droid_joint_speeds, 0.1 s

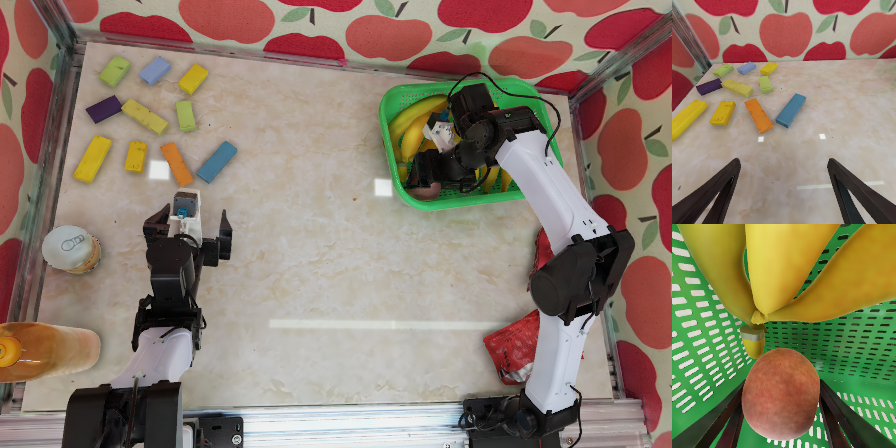R joints 14 139 123 -74 -13 8, 450 -154 54, -4 22 -98, 7 -97 -22, 66. L joints 0 91 21 42 4 3, 378 287 68, 88 -8 -46, -10 -99 -1, 89. Camera 149 194 849, 26 -19 -95, -5 -98 19

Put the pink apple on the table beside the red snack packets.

[-0.09, -0.48, 0.33, -0.52, -0.05, -0.19, 0.71, 0.00, 0.00, 0.00, 0.00, 0.00, 0.00, 0.00]
